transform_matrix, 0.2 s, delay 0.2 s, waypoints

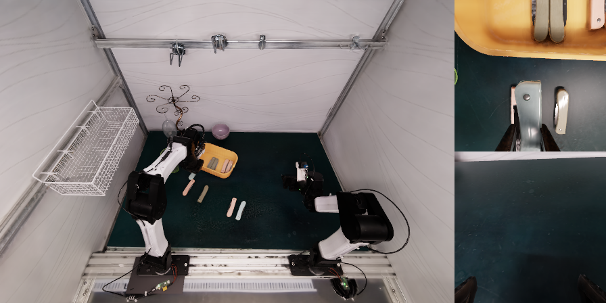R 386 -284 60, 85 17 -50, 14 -99 -10, 94. L 384 211 118, 18 -4 -98, -38 -92 -3, 24. Camera -121 56 872, 64 -1 -77, 0 -100 1
right matrix: 0.505 0.136 0.852 0.386 -0.020 -0.985 0.169 -0.284 0.863 -0.103 -0.495 0.060; gripper: 0.094
left matrix: 0.907 -0.382 0.177 0.384 -0.381 -0.924 -0.044 0.211 0.181 -0.028 -0.983 0.118; gripper: 0.024

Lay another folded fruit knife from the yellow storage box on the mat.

right matrix: 0.505 0.136 0.852 0.387 -0.020 -0.985 0.170 -0.284 0.863 -0.102 -0.495 0.060
left matrix: 0.899 -0.391 0.195 0.343 -0.389 -0.920 -0.051 0.210 0.200 -0.031 -0.979 0.073; gripper: 0.017
